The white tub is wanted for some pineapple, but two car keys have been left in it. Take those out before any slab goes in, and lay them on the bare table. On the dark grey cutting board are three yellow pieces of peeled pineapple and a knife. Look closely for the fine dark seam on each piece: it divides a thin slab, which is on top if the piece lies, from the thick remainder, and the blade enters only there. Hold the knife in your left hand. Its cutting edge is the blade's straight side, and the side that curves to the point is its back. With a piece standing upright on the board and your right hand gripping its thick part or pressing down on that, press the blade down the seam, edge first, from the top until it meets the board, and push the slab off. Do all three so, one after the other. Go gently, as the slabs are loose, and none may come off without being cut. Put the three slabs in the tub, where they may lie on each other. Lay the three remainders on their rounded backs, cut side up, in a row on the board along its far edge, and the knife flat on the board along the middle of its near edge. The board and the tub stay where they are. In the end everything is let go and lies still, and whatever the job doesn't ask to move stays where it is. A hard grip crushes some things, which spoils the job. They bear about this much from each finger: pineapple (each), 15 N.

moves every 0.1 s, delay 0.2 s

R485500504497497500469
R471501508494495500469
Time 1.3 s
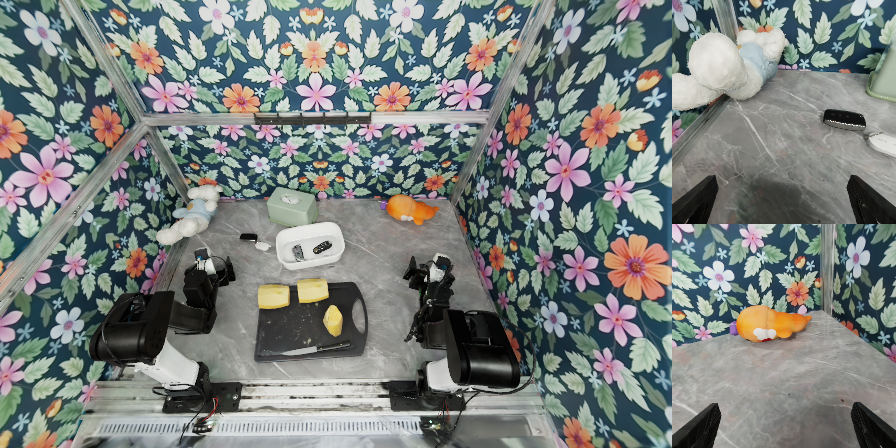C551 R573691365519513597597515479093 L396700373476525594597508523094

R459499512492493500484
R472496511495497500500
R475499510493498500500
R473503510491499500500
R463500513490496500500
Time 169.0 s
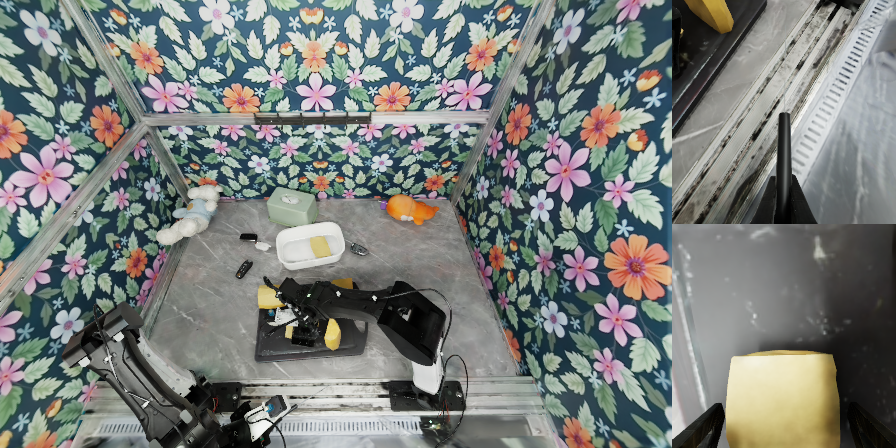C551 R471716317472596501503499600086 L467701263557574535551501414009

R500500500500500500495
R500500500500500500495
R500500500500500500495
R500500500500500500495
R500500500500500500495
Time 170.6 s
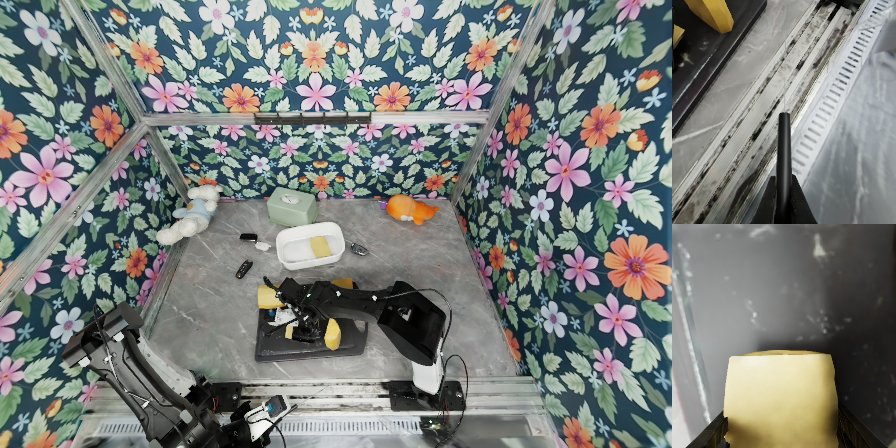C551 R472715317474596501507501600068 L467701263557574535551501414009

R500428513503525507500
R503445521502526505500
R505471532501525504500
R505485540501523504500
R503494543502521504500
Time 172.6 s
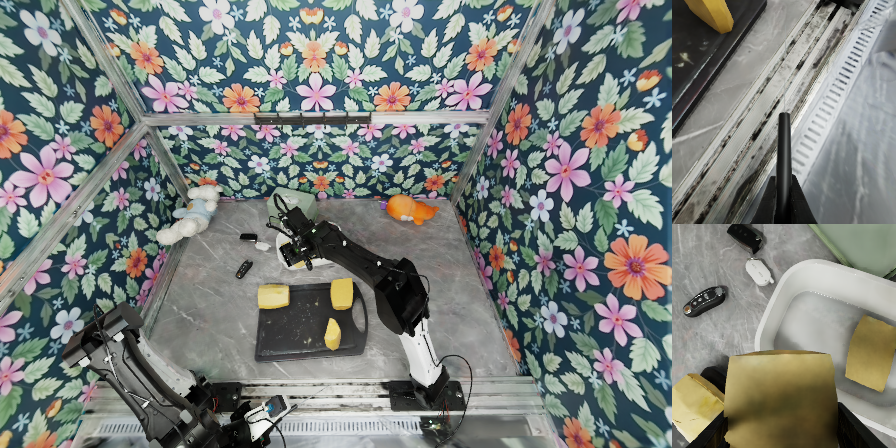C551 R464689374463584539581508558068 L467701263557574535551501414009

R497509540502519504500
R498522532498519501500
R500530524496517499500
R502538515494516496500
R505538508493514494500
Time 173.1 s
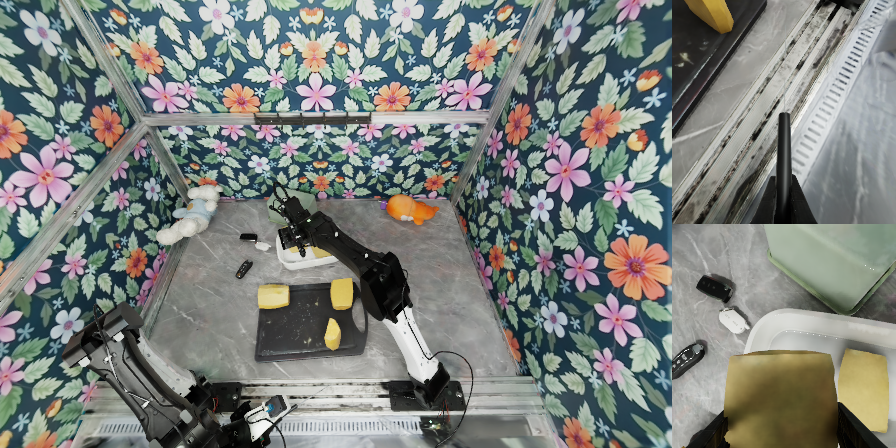C551 R461693390467582547590513541068 L467701263557574535551501414009

R505532505494512494500
R505526504495510495500
R505515502497508496500
R504512502500506498500
R503510503502504498500
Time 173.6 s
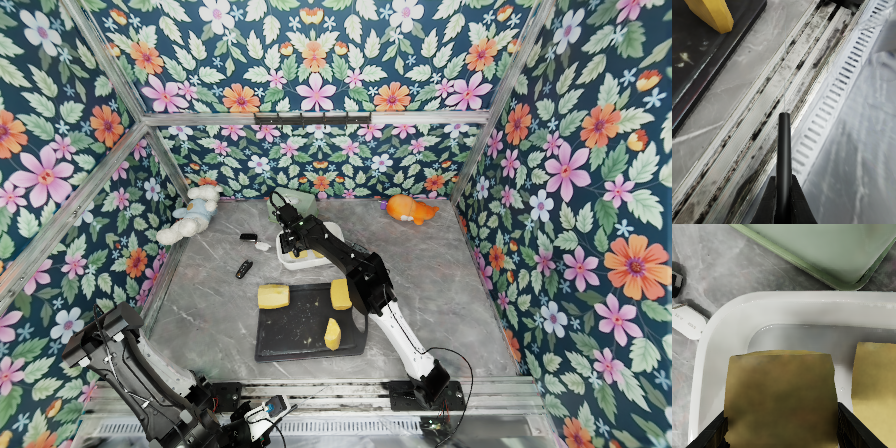C551 R462708393478588541595511528068 L467701263557574535551501414009

R502512503502503499500
R501507504503503499500
R500505506504503500500
R499505506504503500500
R500507506504503500500
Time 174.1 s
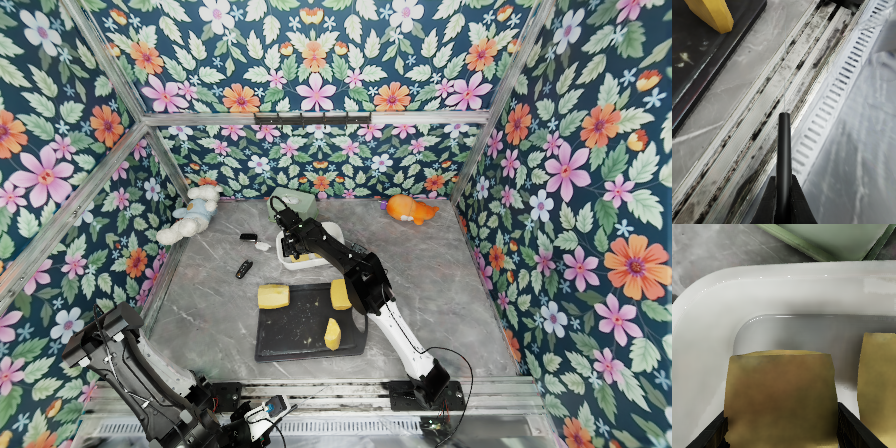C551 R463713392480590539596510526068 L467701263557574535551501414009

R500508505504503500500
R500509505504503500500
R500504506504503500500
R499498507504503500500
R499496507505502500500
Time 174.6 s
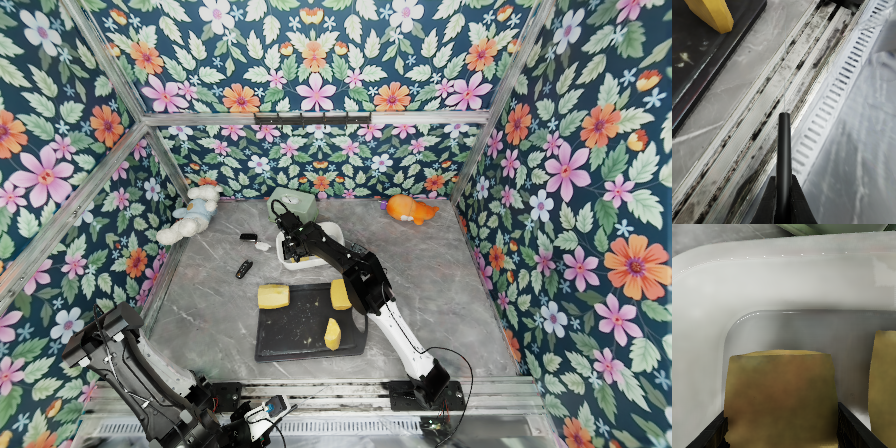C551 R463717392480590539596510526068 L467701263557574535551501414009

R499497506504502500500
R499497506504502500500
R500497506504502500500
R500497505504502500500
R500498504503502500500
hold
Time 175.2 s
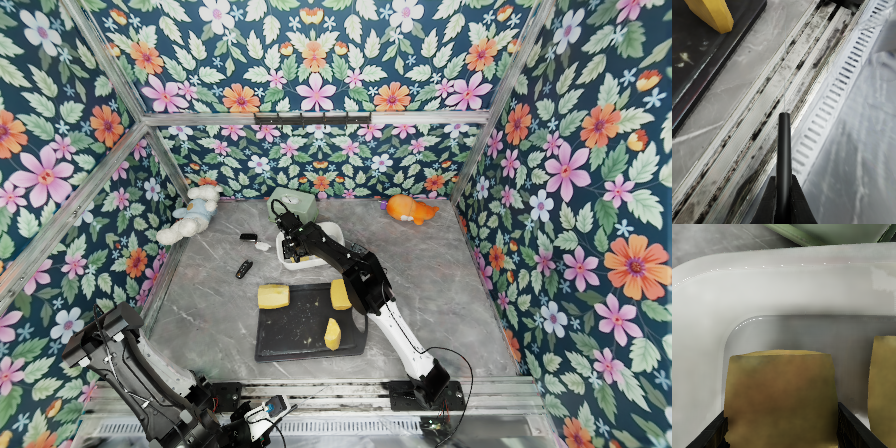C551 R463716393480589541596510525068 L467701263557574535551501414009

R500498501
hold
hold
hold
hold
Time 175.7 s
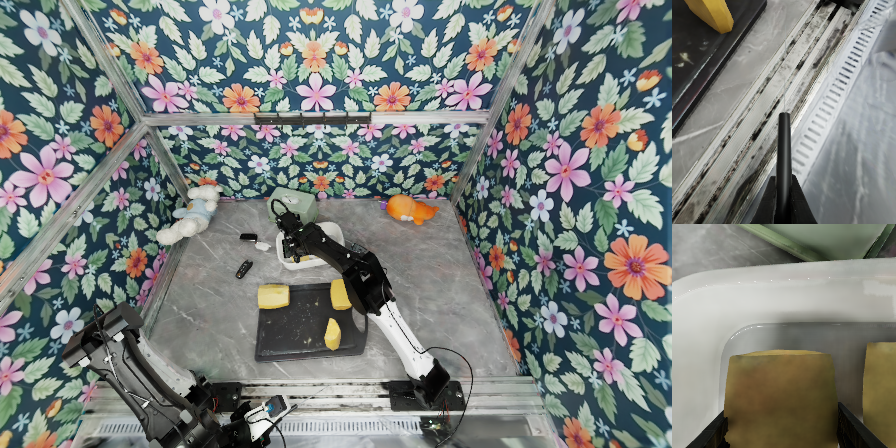C551 R463717394481588543597509523068 L467701263557574535551501414009

R500498499
R500498499
R500498499
R500497500
R500496500
R499496500
R499496500
R499496500
R499496500
R499496501
R499496500
R499496500500500500509
R499495501500500500509
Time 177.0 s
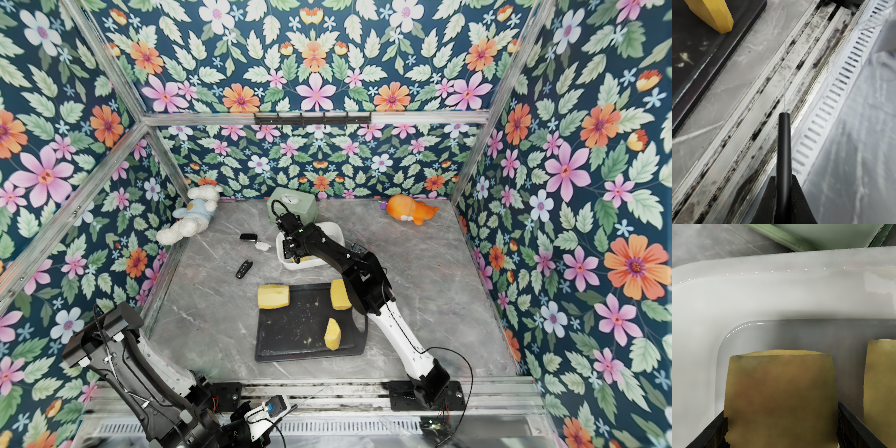C551 R463717394482589543597509523068 L467701263557574535551501414009

R499475501503493503506
R499456500506487506500
R498445496509481508500
R495442496511478510500
R492458491510475509500
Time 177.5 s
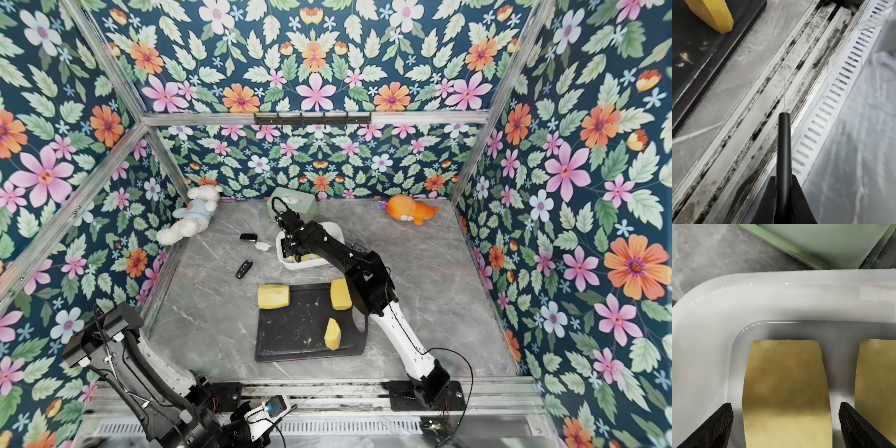C551 R463710392477587544595511529076 L467701263557574535551501414009

R489477485508474507500
R487496476506472505500
R485504471506472505500
R484504468506471506500
R482499468508471508500
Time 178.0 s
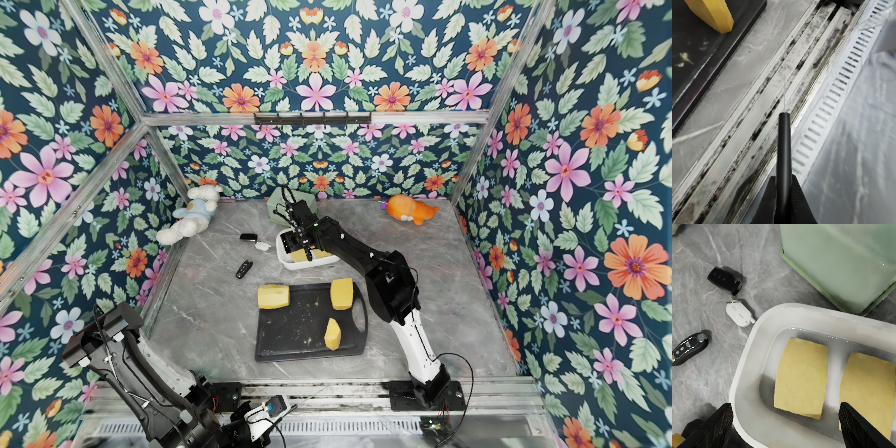C551 R463694386457579544583515553076 L467701263557574535551501414009

R481495469508471509500
R480495467509470509500
R479497465508470509500
R479499462508469509500
R478500460507469509500
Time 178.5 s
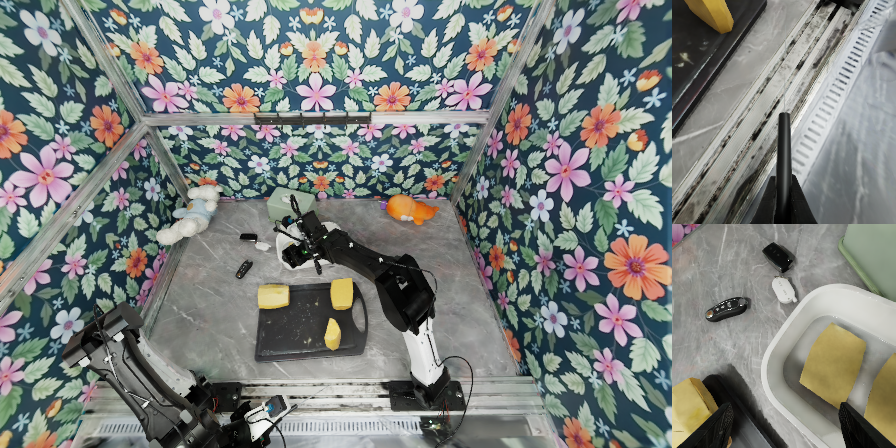C551 R461694373439573532560515578076 L467701263557574535551501414009

R479500459507469509500
R480499458507469509500
R482499457507469508500
R485499468506476507500
R487500469505478506500
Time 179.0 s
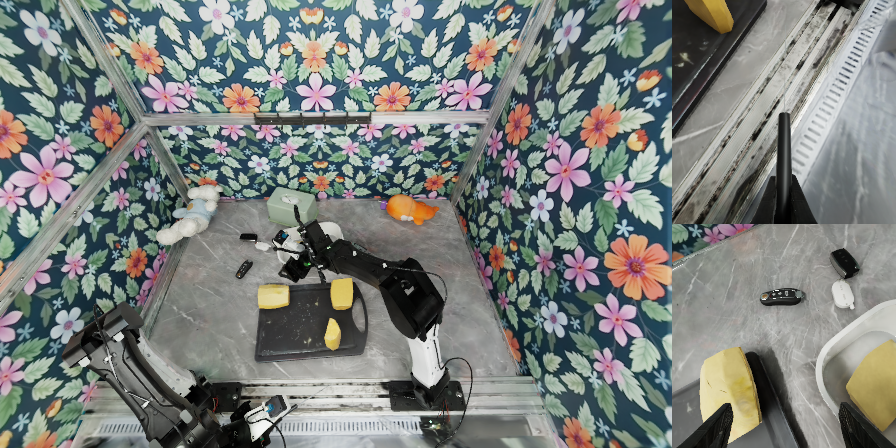C551 R457694361427566518535513593076 L467701263557574535551501414009

R488502470504479506500
R490503469503480506500
R491504474502483505500
R492505477502485504500
R492506480502486504500
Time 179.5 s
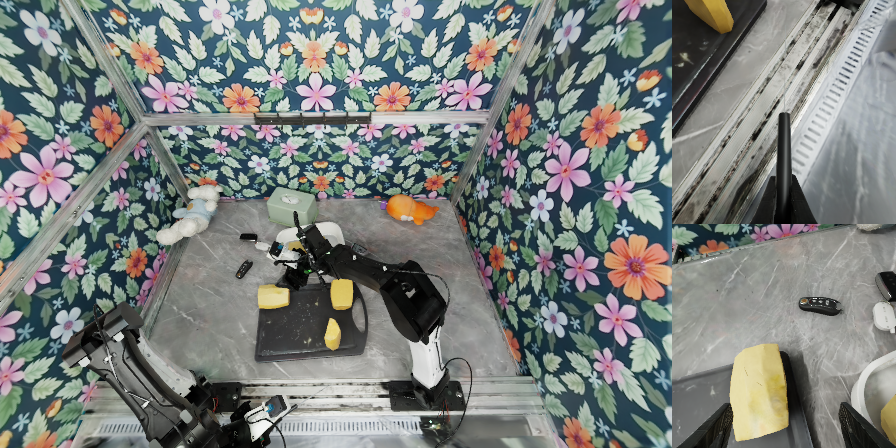C551 R455693351421562504512509599076 L467701263557574535551501414009

R493508480501487504500
R494510480500487503500
R494511480500488503500
R494511480500488503500
R494513480499489503500
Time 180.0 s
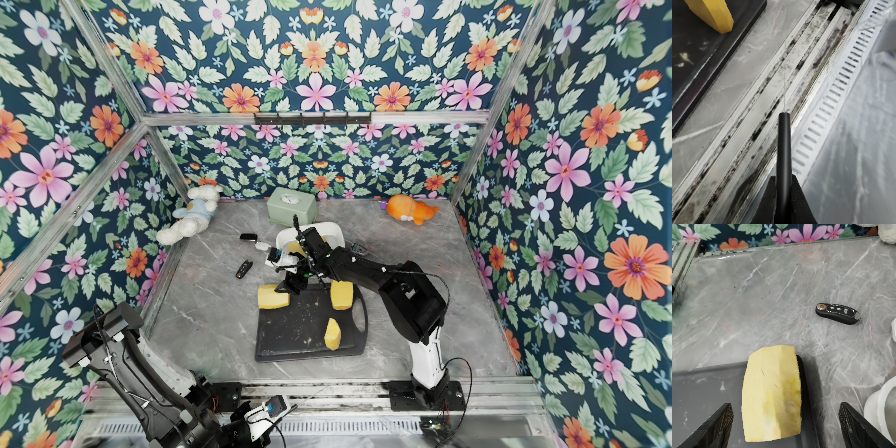C551 R454693348420559499503506600076 L467701263557574535551501414009

R495511483499490502500
R496510487498492502500
R496510488498493501500
R496510489498494501500
R496510489497495501500
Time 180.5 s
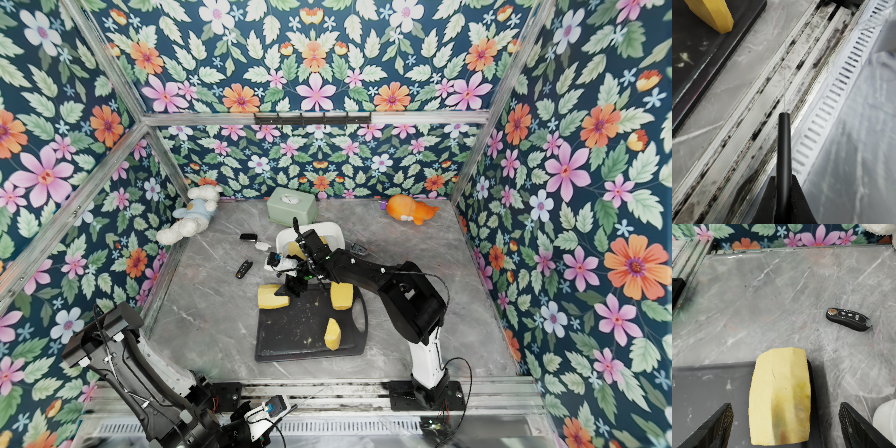C551 R453694346419558496497504600076 L467701263557574535551501414009

R497511490497495501500
R497511491497495500500
R499511493498497499500
R499511496498498499500
R500509498
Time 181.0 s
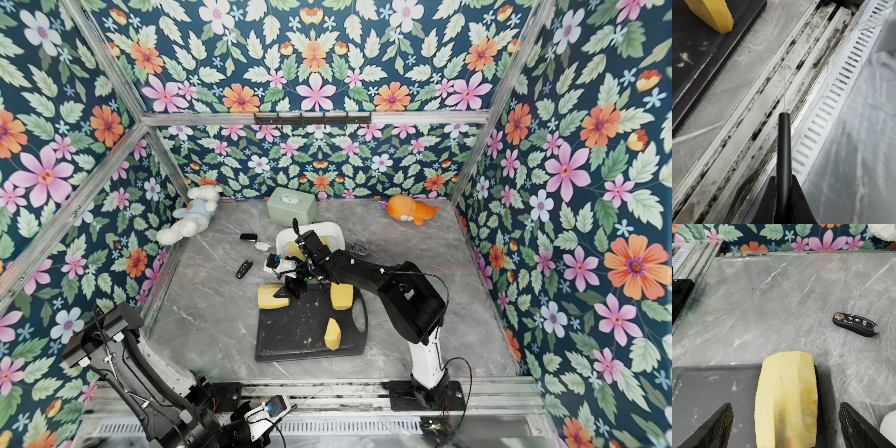C551 R453694344418556492493504600076 L467701263557574535551501414009

R500506500
R501503501
hold
R496513501499501505510
R493524501499500510510
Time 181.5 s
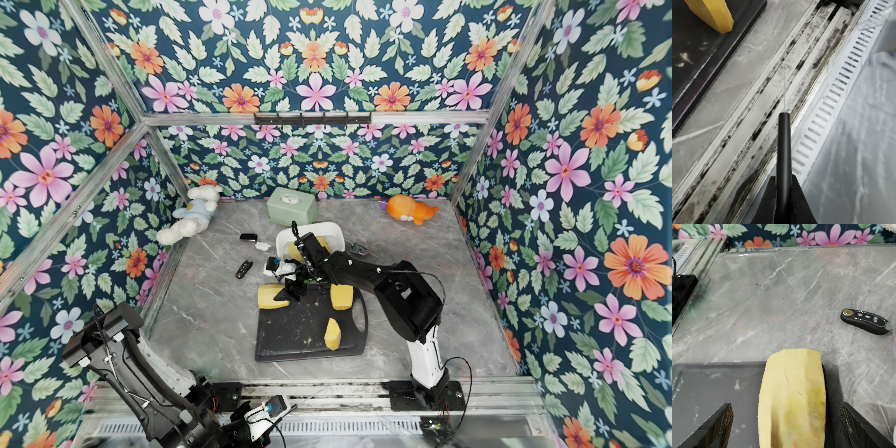C551 R452696343418557490492506600076 L467701263557574535551501414009

R492527502498500511505
R492522504499501511500
R491508508501502512500
R492506505500501510500
R494506505499501508500
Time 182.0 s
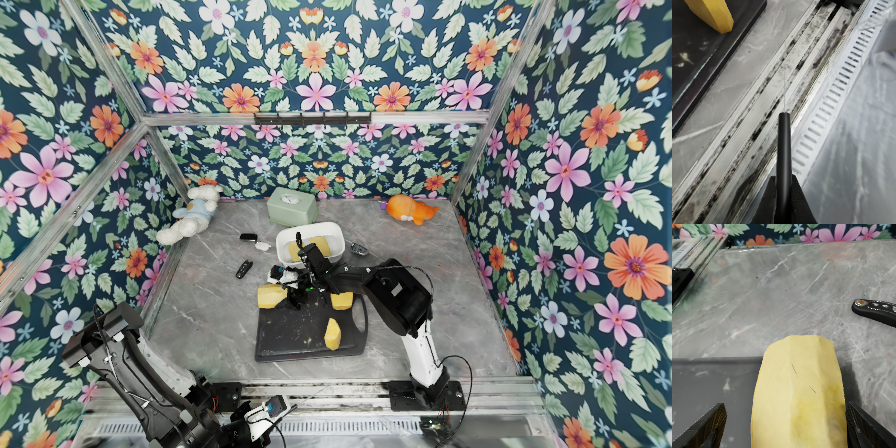C551 R451707342414550489490506599085 L467701263557574535551501414009

R497507504498501506500
R499508502498501504500
R500509502497501503500
R501511501497501502500
R501512500496501502500
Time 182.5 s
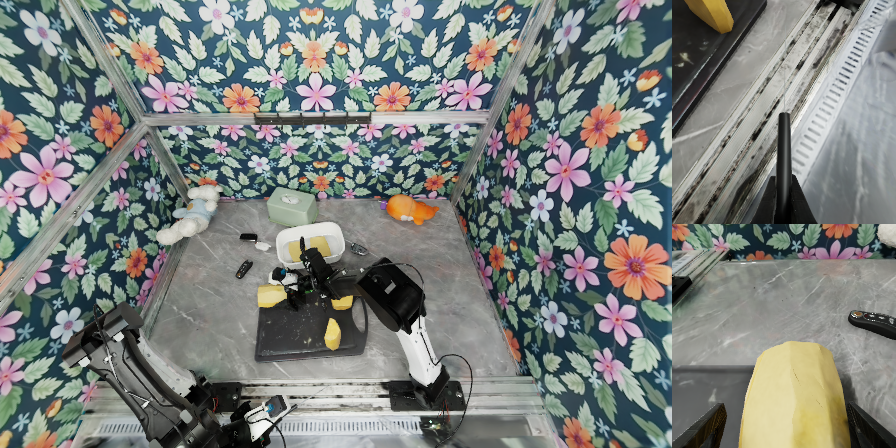C551 R449709343410541490490502599085 L467701263557574535551501414009

R501513499496501502500
R502511499495501501500
R503509498495501499500
R503507498495501498500
R503507497495500498500
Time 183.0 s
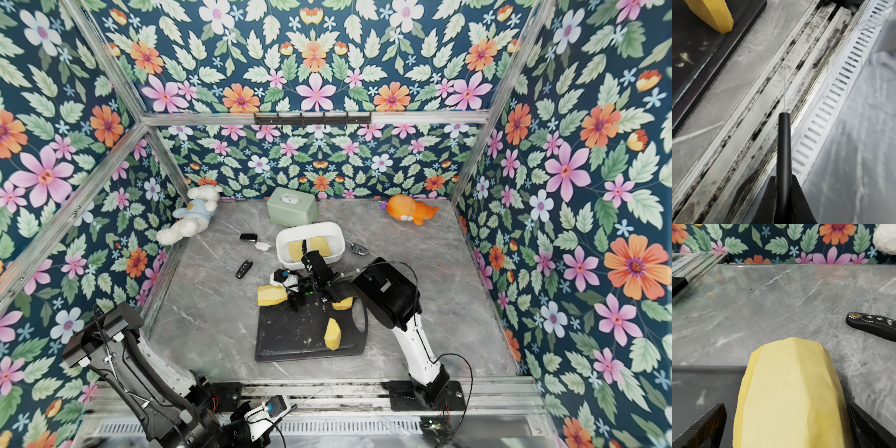C551 R448711343408538491490501600085 L467701263557574535551501414009

R503507498495500498500
R503507498495501498500
R503506498495501498500
R503505498496500498500
R503505498497500499500
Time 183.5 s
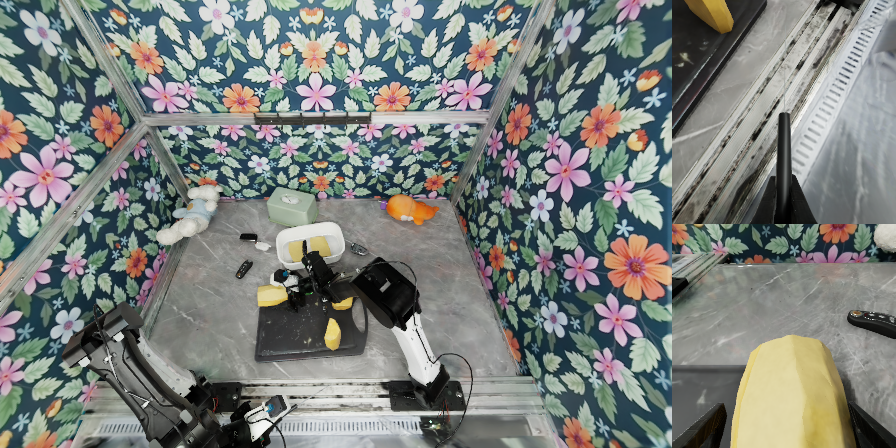C551 R448712343408538490490502600085 L467701263557574535551501414009

R503505499
R502504498
hold
hold
R499498500
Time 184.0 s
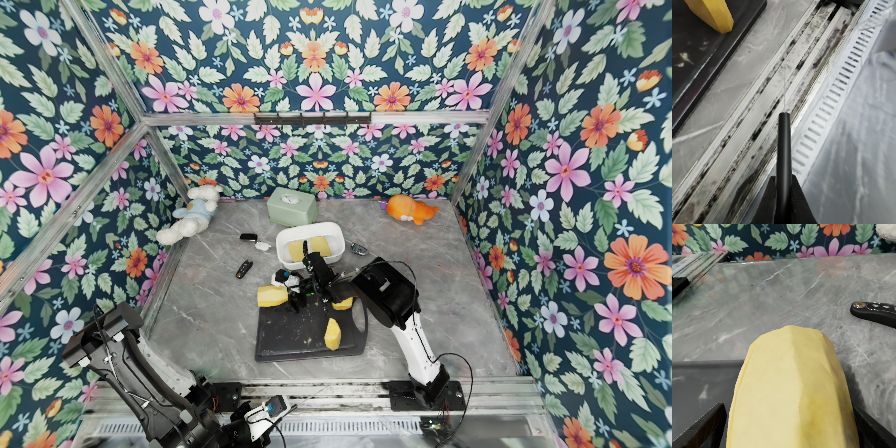C551 R449713343408539489491506599085 L467701263557574535551501414009

R499497501
R498497501
R498497502
R499497502
R498497502
R498497502
R498497502
R499497502
R499497502
R499497502
R499497502
R499497502
R499497502501500500508
R498497503501500500508
R498497503
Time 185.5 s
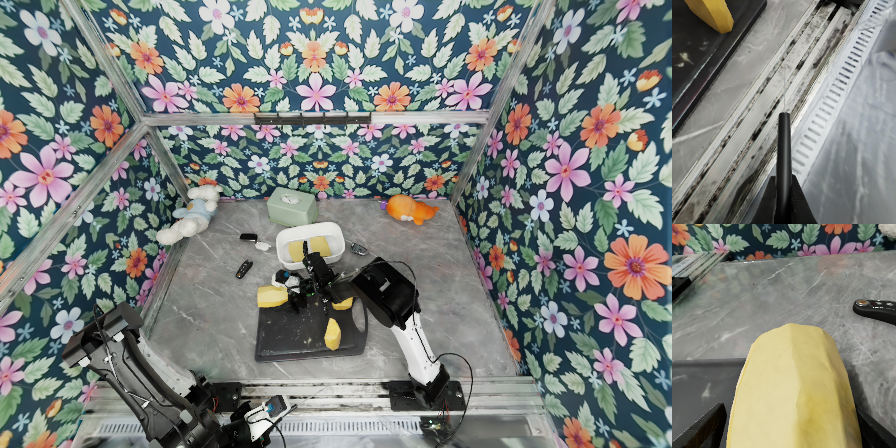C551 R449714342409539489491507599087 L467701263557574535551501414009

R499497503
R499498502
hold
hold
hold
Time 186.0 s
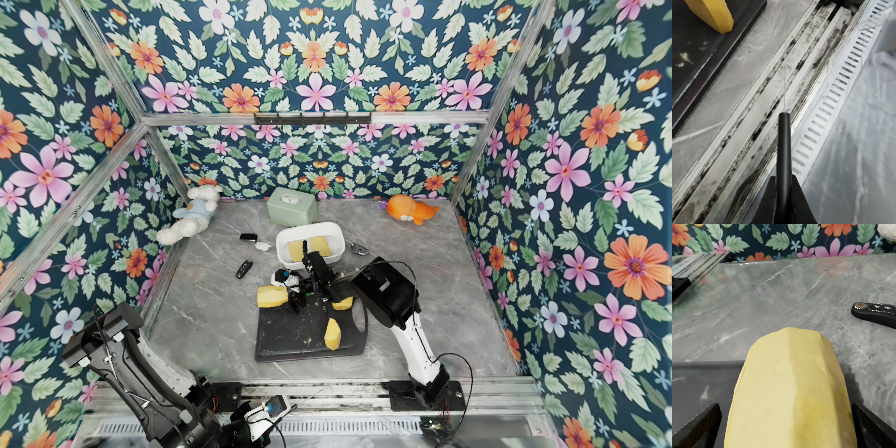C551 R449713343409539489490506599092 L467701263557574535551501414009

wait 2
R501499497
R501499494
R501498493
R501497491
R501494491
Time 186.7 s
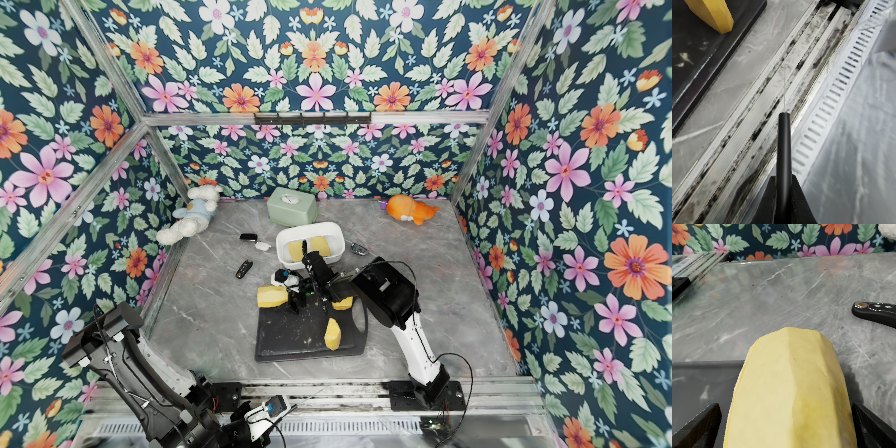C551 R449713343409539488490507599092 L467701263557574535551501414009

R501490492
R501487492
R500486492
R500488493
R500490495
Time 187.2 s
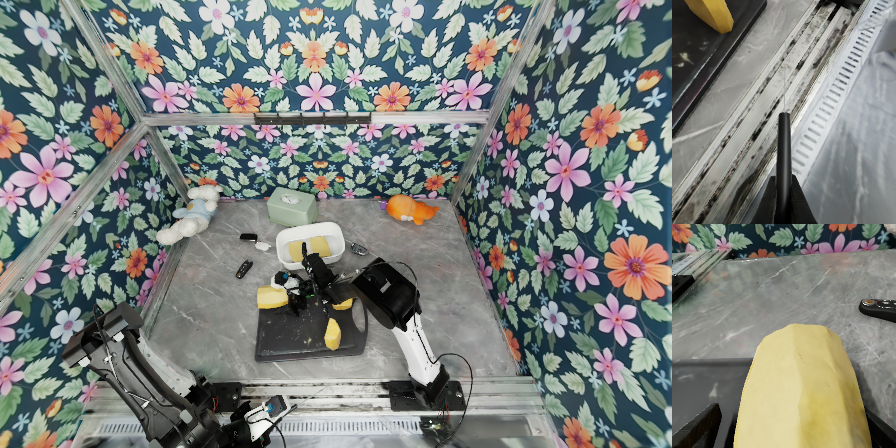C551 R449713340409540488490507599092 L467701263557574535551501414009

R501493500
R501495504
R501496506
R501496507
R500499506
